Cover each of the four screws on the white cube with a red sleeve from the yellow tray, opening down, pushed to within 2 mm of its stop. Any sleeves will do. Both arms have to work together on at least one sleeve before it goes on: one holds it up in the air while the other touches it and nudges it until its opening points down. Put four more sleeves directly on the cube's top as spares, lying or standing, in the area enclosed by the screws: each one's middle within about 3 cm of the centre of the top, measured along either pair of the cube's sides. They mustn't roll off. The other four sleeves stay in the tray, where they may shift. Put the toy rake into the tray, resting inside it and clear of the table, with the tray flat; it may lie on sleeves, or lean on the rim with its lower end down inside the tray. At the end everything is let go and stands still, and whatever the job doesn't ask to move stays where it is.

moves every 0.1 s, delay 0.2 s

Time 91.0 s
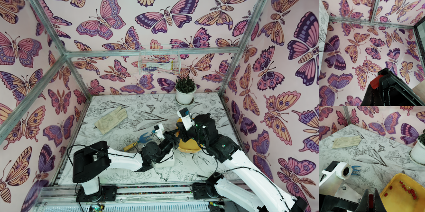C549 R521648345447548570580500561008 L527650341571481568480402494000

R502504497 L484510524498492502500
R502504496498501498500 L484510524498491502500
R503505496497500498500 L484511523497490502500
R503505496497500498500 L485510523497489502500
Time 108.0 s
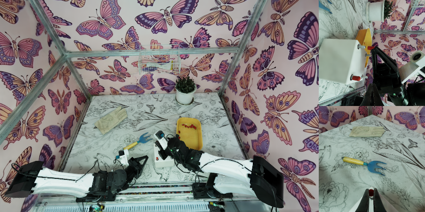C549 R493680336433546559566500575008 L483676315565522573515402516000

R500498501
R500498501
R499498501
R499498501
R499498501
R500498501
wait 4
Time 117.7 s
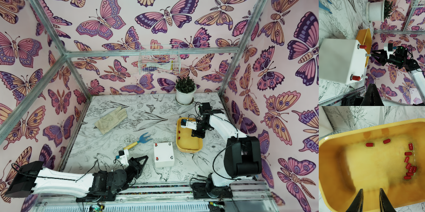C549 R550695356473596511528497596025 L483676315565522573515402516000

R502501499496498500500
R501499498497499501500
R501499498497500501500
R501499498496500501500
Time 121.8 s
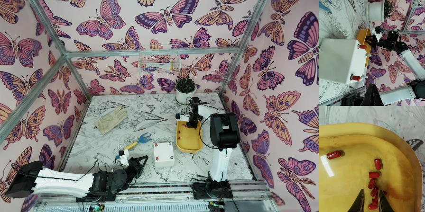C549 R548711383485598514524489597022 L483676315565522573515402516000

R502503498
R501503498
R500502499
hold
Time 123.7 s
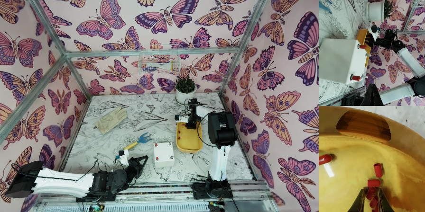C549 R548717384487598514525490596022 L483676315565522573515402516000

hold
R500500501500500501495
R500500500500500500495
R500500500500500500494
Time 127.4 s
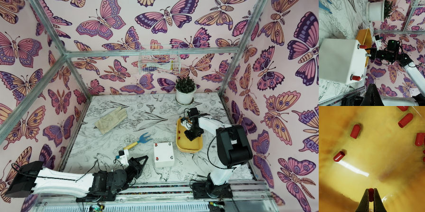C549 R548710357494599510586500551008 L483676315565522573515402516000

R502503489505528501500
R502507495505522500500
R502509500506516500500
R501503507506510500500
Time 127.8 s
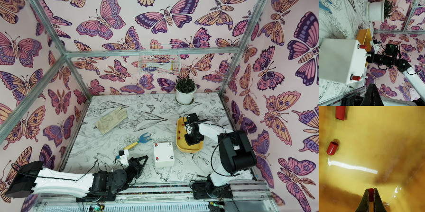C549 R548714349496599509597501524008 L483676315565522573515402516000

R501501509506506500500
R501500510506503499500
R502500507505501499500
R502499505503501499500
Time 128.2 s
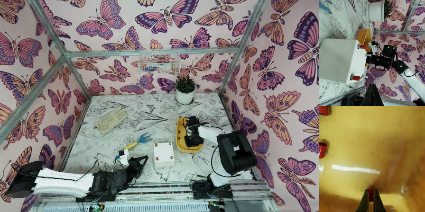C549 R548716349496599512598502517008 L483676315565522573515402516000

R502498505503501499514
R502498505503501499513
R502497505503500498508
R502497504
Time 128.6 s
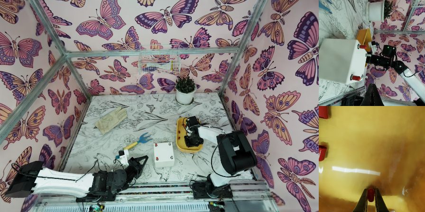C549 R548717349496599513599502517021 L483676315565522573515402516000

R502489503
R501481503
R501480502496500499500
R500479504492500499500
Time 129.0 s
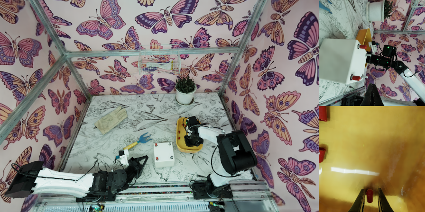C549 R548716350497599514599500516021 L483676315565522573515402516000

R499483504488500498500
R501491498484500498500
R502496492486500498500
R502497491491500499500
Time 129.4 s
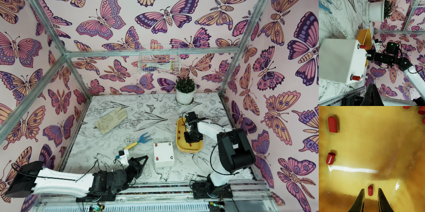C549 R548711353499600507599499517021 L483676315565522573515402516000

R502496493495500500500
R501495497
R500495499
R500495500
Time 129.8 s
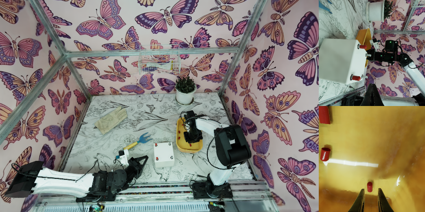C549 R548712350501600500599499517021 L483676315565522573515402516000

R499496501
R500497501
hold
hold
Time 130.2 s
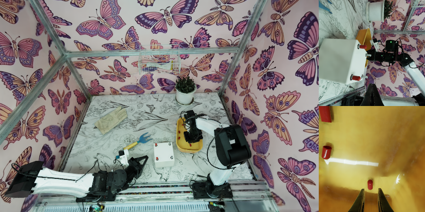C549 R548711350501600499599499517021 L483676315565522573515402516000

hold
hold
R499501500492499499500
R499501500485499498500
R499503498478499497500
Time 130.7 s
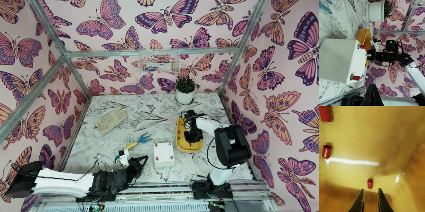C549 R548710350501600497599500516021 L483676315565522573515402516000

R501504491474498496500
R502506484475498496500
R503507482478498496500
R503504481484499497500
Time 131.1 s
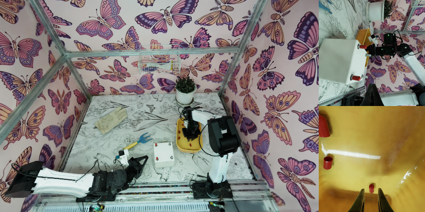C549 R547712354504598478599500517021 L483676315565522573515402516000

R503504484489499498500
R502504488493499499500
R502507491495499499500
R502507492496499499500
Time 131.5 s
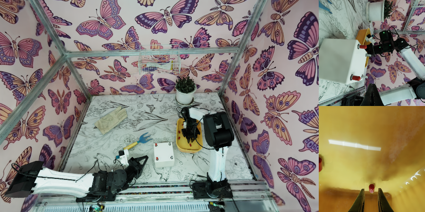C549 R547713352506595468599500517021 L483676315565522573515402516000

R502508493497499500500
R501508493497499500500
R501508493497499500500
R502508492497499499500
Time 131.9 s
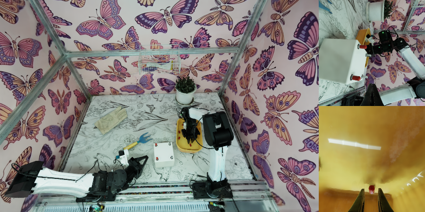C549 R547714352506595468599500517021 L483676315565522573515402516000

R502507491497499499500
R502506491496499499500
R502506490496499499500
R502506490496499499500
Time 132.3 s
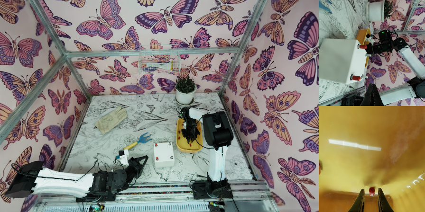C549 R547715352505595468599500517021 L483676315565522573515402516000

R502505491496499499500
R501503494
R501501497
R500500498
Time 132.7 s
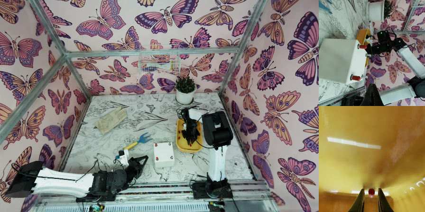C549 R548716350506594466598500517021 L483676315565522573515402516000

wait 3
R501499499500500500495
R501499499500500500495
R501500499500500500495
R500499500500500500495
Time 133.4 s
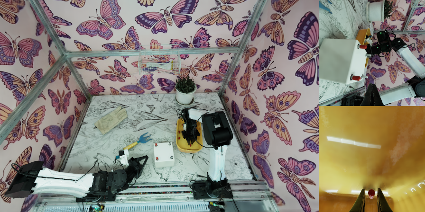C549 R548716350506594465598500518017 L483676315565522573515402516000

R500499500500500500495
R500499500500500500495
R500499500500500500495
R500499501501500500495
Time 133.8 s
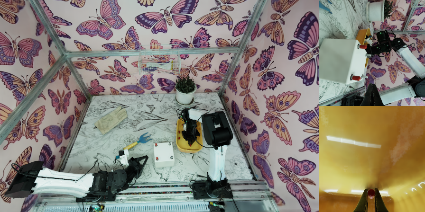C549 R548716349506593465598500518009 L483676315565522573515402516000

R500499501501500500495
R500499501501500500495
R500499501501500500495
R500499501501500500508
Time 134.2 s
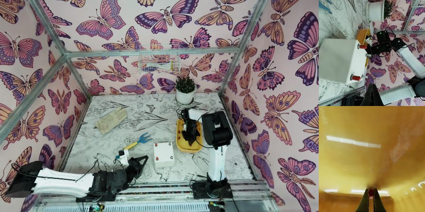C549 R548716349506593465598500518008 L483676315565522573515402516000

hold
L514500498500507500500
L528500495500515501500
L540499491500521500500
L546494489500525498500
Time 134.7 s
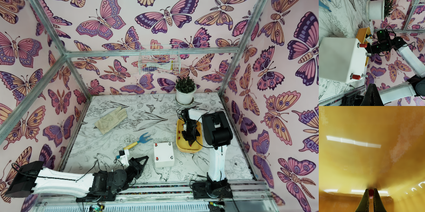C549 R548716349506593465598500518008 L485677314568523569517403516000

R499492501 L542487488500523495500
R499485501 L536481489501520493500
R499475501502500501500 L524481491502514493500
R498468501504499502500 L515485494502509494500
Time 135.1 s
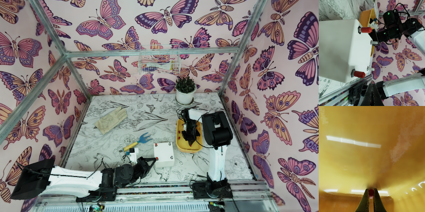C549 R548716349506593465598500518008 L496680312579527555524404514000

R495466502510497505500 L509487497501505495500
R493468501514496508500 L506489500501502496500
R490473498518494510500 L505491501501501497500
R487479497519493512500 L504491502501500497500
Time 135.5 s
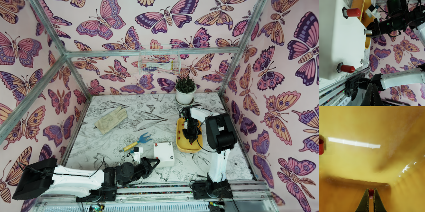C549 R548706349504596473598501519008 L498679311584525549522403512000

R483483500521492513500 L504491502
R480484504523492514500 L503493502
R478484506524492514500 L502496501
R477483507525492515500
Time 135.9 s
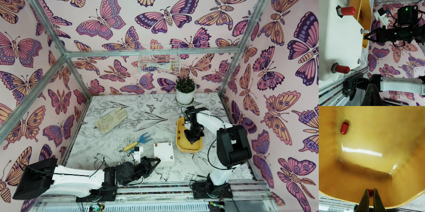C549 R546700345495599491596507526008 L499676311584523549520403512000

R477482508525492515500
R476482507525491515500
R476481507526491515500
R475480508526491515500
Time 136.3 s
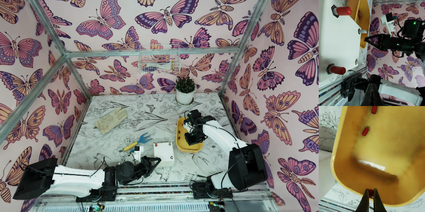C549 R542695342483598511593512535008 L499676311584523549519403511000

R474479509527492515500
R474477509527492515500
R473476509527492515500
R474475509527492515500
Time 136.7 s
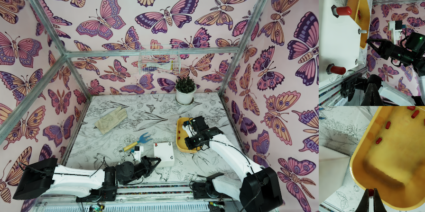C549 R538692339470590531588514545008 L499676311584523549519403511000

R473474509528492515500
R473473508528492515500
R472470507528492516500
R473468507529493516500
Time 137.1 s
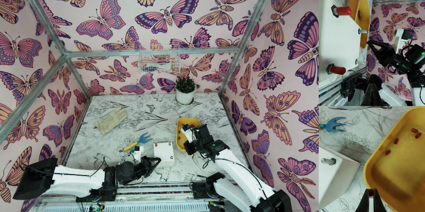C549 R533689337458578547583512555008 L499676311584523549519403511000

R473467507529494517500
R474467506529495517500
R481469510522498514500
R482469510520499513500
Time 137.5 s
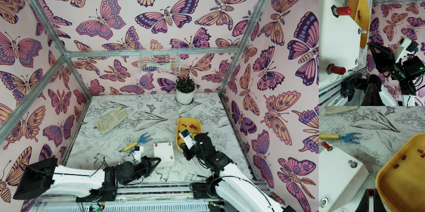C549 R526685334444559558575507566008 L499676311584523549519403511000

R484469509520499513500
R483472505520498513500
R488473507516500512500
R489474508514501511500
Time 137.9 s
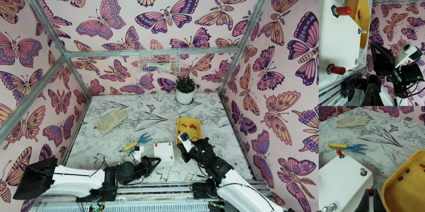C549 R522684333437546563572503570008 L499676311584523549519403511000

R489475507514501511500
R488479504514500511500
R490479505511501510500
R492478506510502509500
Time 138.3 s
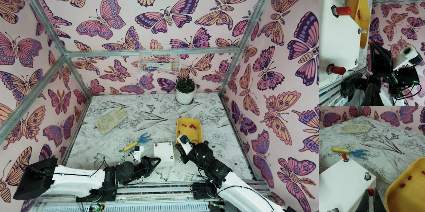C549 R520684332434539565570500571008 L500676311584523549519403511000

R493477507509502509500
R494480506507502508500
R496481506506502508500
R496480506505501508500
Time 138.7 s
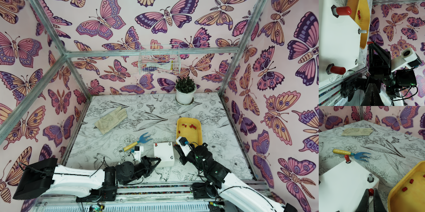C549 R519683332434536566570498571008 L500676311584523549519403511000

R496481505505501507500
R496481505505501507500
R495481505505501507500
R496482505504501507500
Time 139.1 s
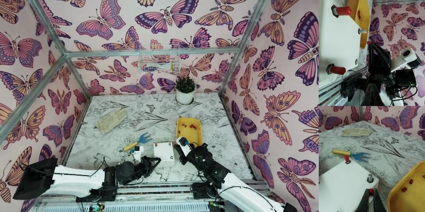C549 R519683332434535566570498571008 L499676311584523549520403511000

R497486504504501505500
R498490503503501504500
R499494502
R499497501
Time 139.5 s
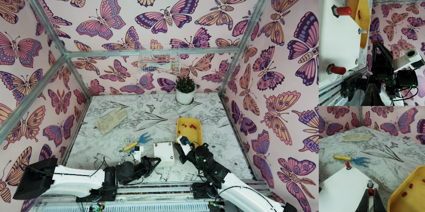C549 R518679334433529568571500570008 L499676311584523549520403511000

hold
hold
hold
hold
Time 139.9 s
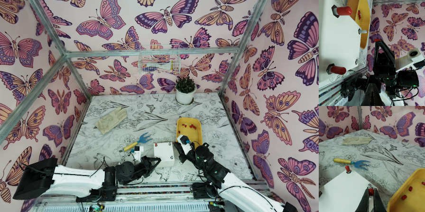C549 R518678334433527569571500570008 L499676311584523549520403511000

R496499502499500499500
R492498505
R490495507
R492488508
R493482508504500503500
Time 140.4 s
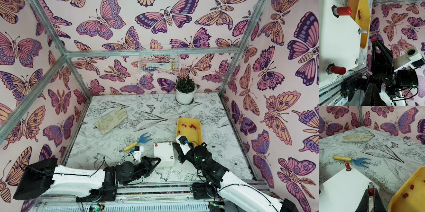C549 R516682334434533567571500570008 L499676311584523549520403511000

R492482508504500504500
R491485508503500503500
R492487507503500503500
R494487505503500503500
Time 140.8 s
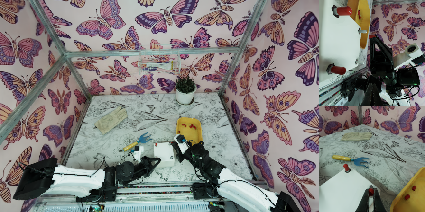C549 R515682336434533567571500570008 L499676311584523549520403511000

R496488504504500504500
R497488504504500503500
R498490503503500503500
R499493502
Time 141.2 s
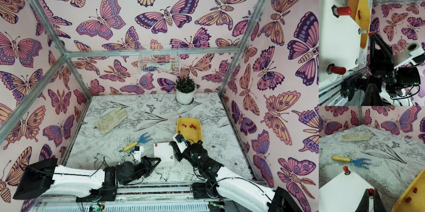C549 R514681337433531568571500570008 L499676311584523549520403511000

R499494501
R499495501
R500496501
R500497501
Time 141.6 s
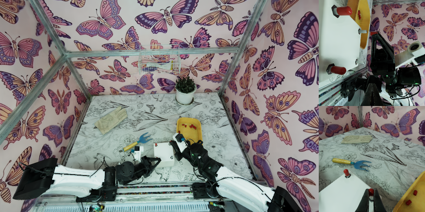C549 R513680337433530568571500570008 L499676311584523549520403511000

R500497501
R500497501
R499498500
R499498500
